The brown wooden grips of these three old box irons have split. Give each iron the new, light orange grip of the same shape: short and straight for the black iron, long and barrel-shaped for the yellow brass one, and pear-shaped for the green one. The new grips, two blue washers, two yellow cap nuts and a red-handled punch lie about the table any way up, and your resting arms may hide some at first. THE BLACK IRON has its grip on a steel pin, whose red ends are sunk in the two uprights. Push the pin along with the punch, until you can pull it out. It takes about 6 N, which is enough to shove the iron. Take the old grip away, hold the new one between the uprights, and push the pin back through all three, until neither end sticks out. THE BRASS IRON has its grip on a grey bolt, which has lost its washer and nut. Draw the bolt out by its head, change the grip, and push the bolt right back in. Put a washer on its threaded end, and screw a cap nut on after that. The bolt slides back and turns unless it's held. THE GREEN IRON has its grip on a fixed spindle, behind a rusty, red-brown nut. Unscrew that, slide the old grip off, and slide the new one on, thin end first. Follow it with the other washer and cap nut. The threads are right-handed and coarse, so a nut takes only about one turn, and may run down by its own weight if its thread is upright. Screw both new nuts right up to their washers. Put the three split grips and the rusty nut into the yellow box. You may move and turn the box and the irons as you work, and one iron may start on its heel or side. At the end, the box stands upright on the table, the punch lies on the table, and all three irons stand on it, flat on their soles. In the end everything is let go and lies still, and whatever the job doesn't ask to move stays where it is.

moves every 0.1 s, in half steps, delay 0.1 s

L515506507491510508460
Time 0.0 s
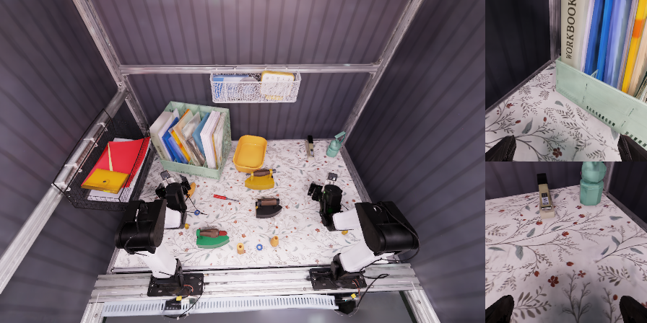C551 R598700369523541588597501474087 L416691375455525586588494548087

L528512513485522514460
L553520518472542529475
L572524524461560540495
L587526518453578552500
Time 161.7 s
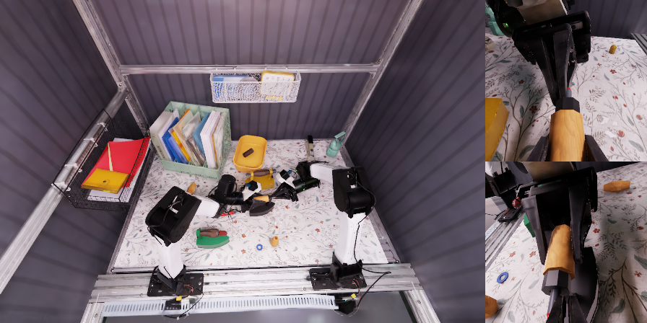C551 R536695355409533475482524595001 L524693349595530513515495401028

R499498496 L502500507
L502500507
L500500506
L500500506
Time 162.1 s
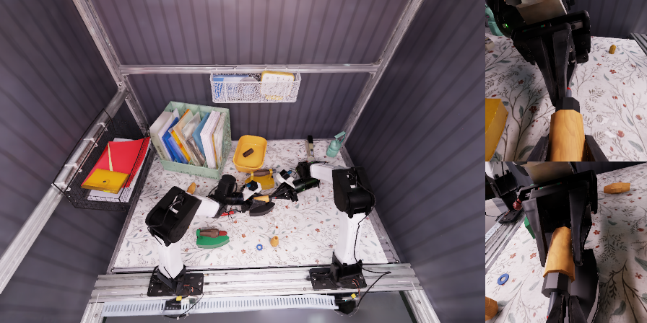C551 R536695355409532475482524595001 L524693349595530513515495401028

L500500506
L500500506
L500500506
L500500506
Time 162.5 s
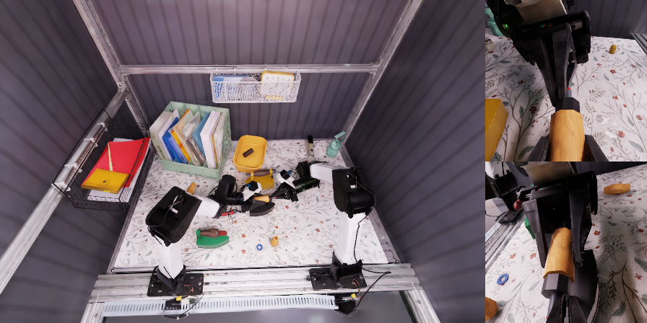C551 R536695355409532475482524595001 L524693349595530513515495401028

L500500506
R507500496 L500500506
R514498494 L500500506
R528498496 L500500506
R539500502 L498500508
R546502508 L495500509
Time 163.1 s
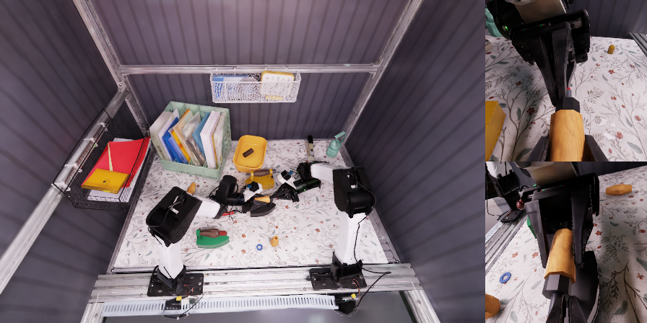C551 R537694354409532474481523595001 L525693348595530512514496401028

R543506515497502497500 L493500510
R536516513 L493500510
R526524516499502496500 L494500506
R520528523504504495500 L495502503
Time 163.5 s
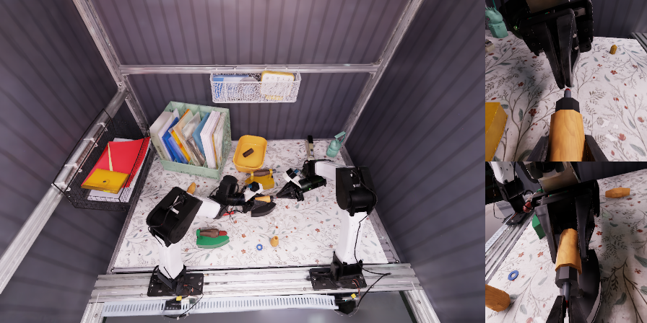C551 R541692354408530474481525595001 L525692349594530515516497401028

R517528520504508495500
R516528515504514495500 L499502498
R515526507504514495500 L499502496
R514514508507512496500 L499502496
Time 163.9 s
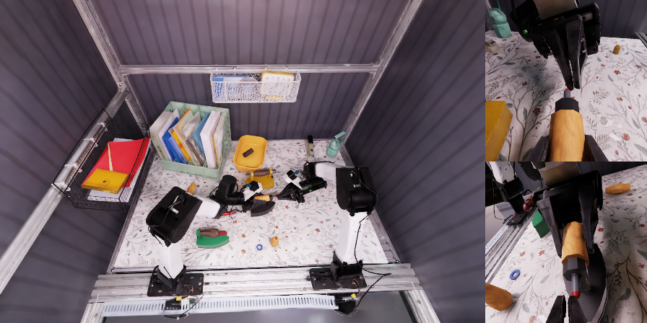C551 R542694352408530475483528595001 L525692350594530516517498402028

R513504519511510497500 L499502496
R512506522511508497500 L499502496
R512510522509506499500 L502502494
R513510525509506499500 L502502494
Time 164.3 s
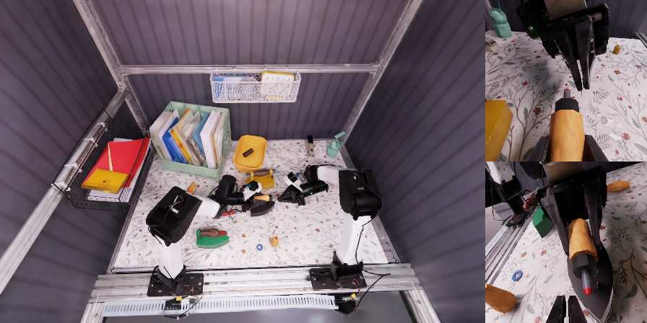C551 R542694350407530477486528595001 L524692350594529516517498402028

R513510525509506499500 L502502494
R513510525509506499500 L502502494
R511510524509506499500 L502502494
R511510520509504499500 L502502494
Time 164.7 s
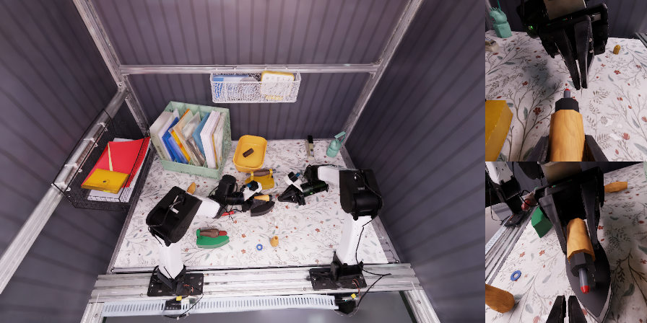C551 R543694351407530479487527595001 L524692350594529516517498402028

R507508512507502498500 L502502494
R502506507 L502502494
R501506502 L502502494
R500504500 L501502496
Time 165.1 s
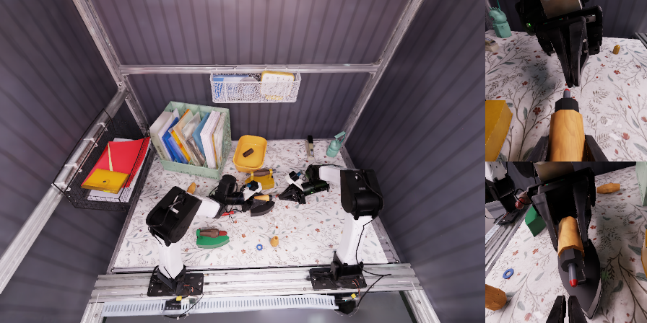C551 R544694353407531481489524596001 L524692350594529516517497401028

R501504498 L501502496
R501504498 L501502496
R501504498 L501502496
R501504498
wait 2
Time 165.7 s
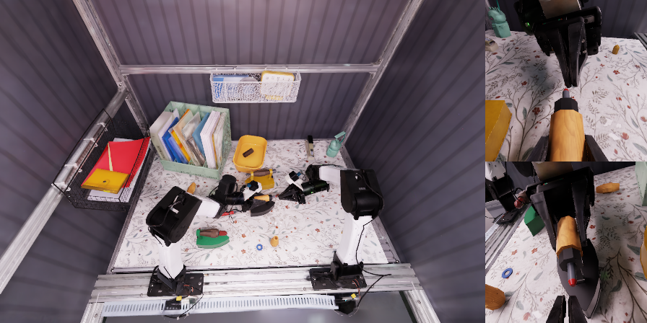C551 R544694353407531482489524597001 L525692350594529515517497401028

hold
hold
hold
R501498496496494499500
R504496493496490501500
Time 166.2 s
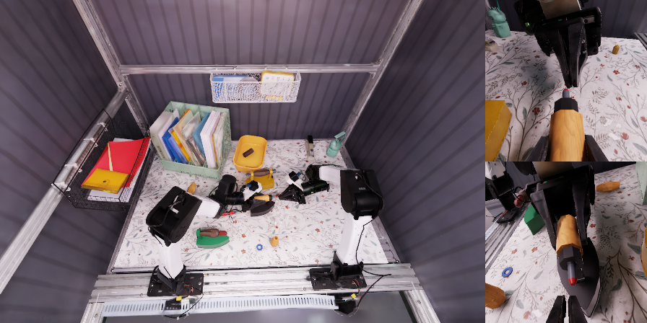C551 R544695353407532481489524596001 L525692350594529515517497401028

R502498501496490501500
R503502503496492501500
R502502507498494499500
R502502507
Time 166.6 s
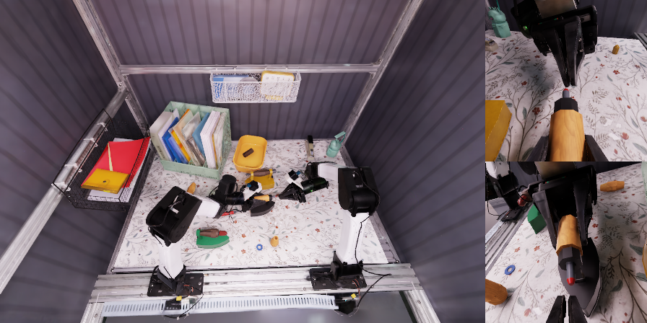C551 R544694354408532477485524596001 L525692350594530515517497401028

R501502504
hold
hold
hold
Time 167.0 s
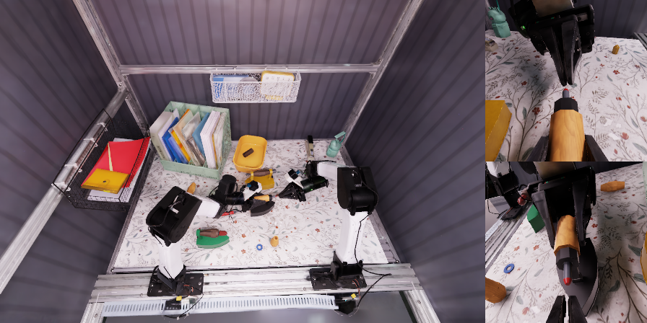C551 R544694355408532477484524596001 L525692350594530515517497401028

hold
hold
hold
hold
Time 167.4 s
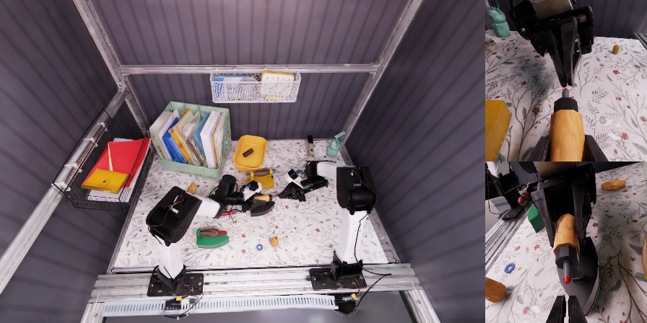C551 R544695355408532476484525596001 L525692350594530515517497401028

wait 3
R498500501
R493500502
R487500500500498500500
R481500500
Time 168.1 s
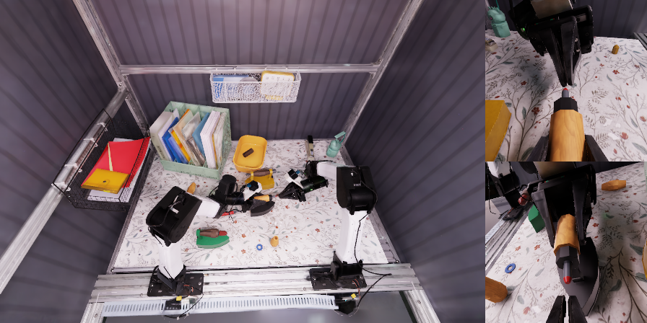C551 R544695355408532476484525595001 L525693350594530515517497401028

R477500501
R471502499
R471500498
R474498496503498503500
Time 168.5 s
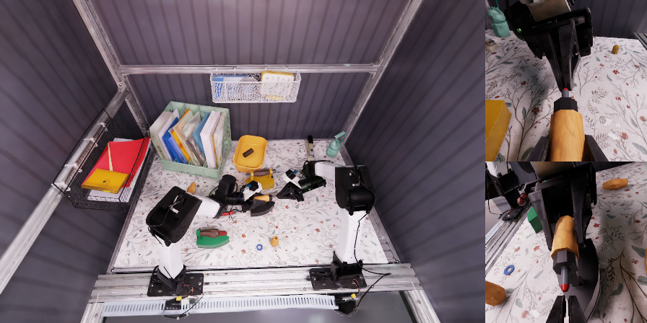C551 R542695355409533475483526595001 L525693350594530515517497401028

R481494494
R481490494
R481490494 L501500498
R480490492 L503502497
